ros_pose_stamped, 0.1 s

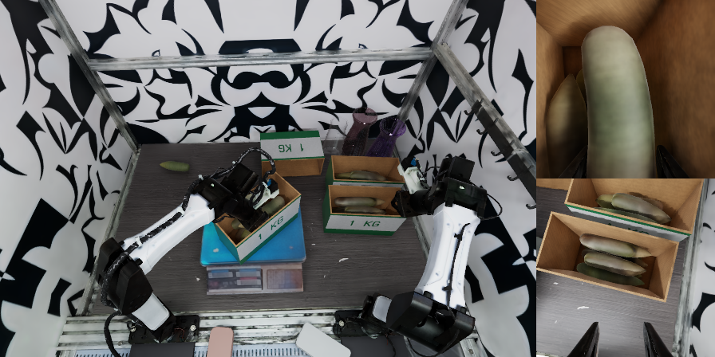R 267 -385 271, 48 8 -87, 17 -99 0, 36. L 269 13 192, 15 -44 -89, -81 -57 15, 52. Camera -117 -9 959, 57 -1 -82, -3 -100 -1
right_pose: {position: {x: 0.2667, y: -0.3850, z: 0.2713}, orientation: {x: -0.964, y: -0.081, z: -0.252, w: 0.022}}
right_gripper: {position: 0.0358}
left_pose: {position: {x: 0.2689, y: 0.0129, z: 0.1923}, orientation: {x: 0.871, y: -0.430, z: 0.168, w: 0.169}}
left_gripper: {position: 0.0520}

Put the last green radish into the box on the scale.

right_pose: {position: {x: 0.2667, y: -0.3850, z: 0.2710}, orientation: {x: -0.964, y: -0.080, z: -0.252, w: 0.022}}
right_gripper: {position: 0.0361}
left_pose: {position: {x: 0.2537, y: 0.0293, z: 0.2296}, orientation: {x: 0.886, y: -0.421, z: 0.122, w: 0.154}}
left_gripper: {position: 0.0513}
